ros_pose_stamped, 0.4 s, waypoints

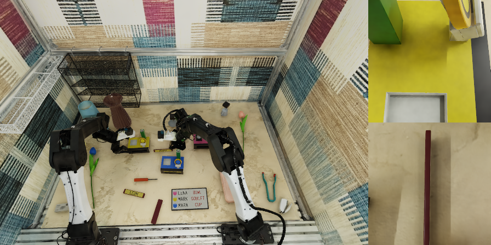R 400 2 34, -7 54 -84, 100 4 -6, 3. L 426 222 30, 3 -67 -74, -100 -5 0, 77. Camera -116 -60 887, 62 -1 -78, -3 -100 -1
right_pose: {position: {x: 0.4004, y: 0.0024, z: 0.0338}, orientation: {x: -0.670, y: -0.686, z: -0.175, w: 0.221}}
right_gripper: {position: 0.0026}
left_pose: {position: {x: 0.4264, y: 0.2225, z: 0.0304}, orientation: {x: 0.675, y: -0.645, z: 0.260, w: 0.246}}
left_gripper: {position: 0.0770}

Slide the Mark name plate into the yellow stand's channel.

right_pose: {position: {x: 0.4013, y: 0.0141, z: 0.0440}, orientation: {x: -0.669, y: -0.686, z: -0.198, w: 0.208}}
right_gripper: {position: 0.0000}
left_pose: {position: {x: 0.4272, y: 0.2215, z: 0.0313}, orientation: {x: 0.675, y: -0.643, z: 0.265, w: 0.247}}
left_gripper: {position: 0.0722}
